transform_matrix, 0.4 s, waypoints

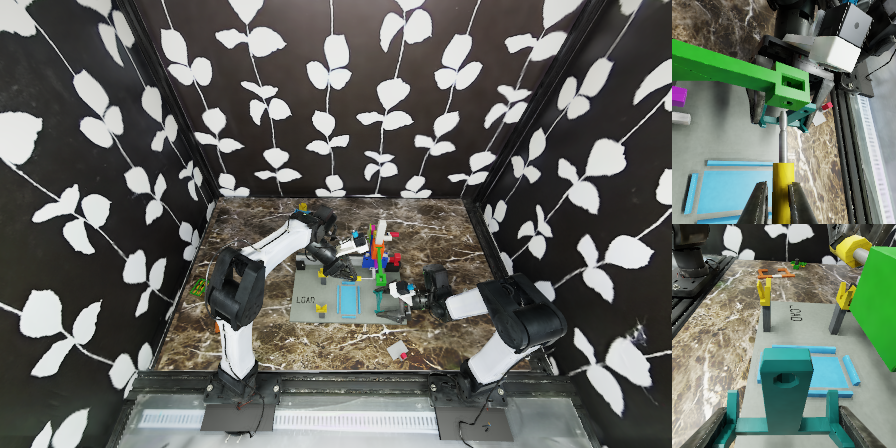R 224 -80 78, 2 97 -26, 100 -1 4, 67. L 265 8 167, -32 -72 -62, -89 0 45, 13. Camera -124 59 883, 63 0 -77, 1 -100 1
right matrix: -0.036 0.999 0.017 0.224 0.257 -0.007 0.966 -0.080 0.966 0.039 -0.257 0.078; gripper: 0.067
left matrix: 0.325 -0.892 -0.315 0.265 -0.694 0.002 -0.720 0.008 0.643 0.453 -0.618 0.167; gripper: 0.013

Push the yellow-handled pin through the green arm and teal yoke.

right matrix: -0.036 0.999 0.015 0.224 0.256 -0.005 0.967 -0.080 0.966 0.039 -0.255 0.078; gripper: 0.026
left matrix: 0.332 -0.884 -0.329 0.263 -0.695 0.007 -0.719 0.008 0.638 0.467 -0.612 0.167; gripper: 0.000
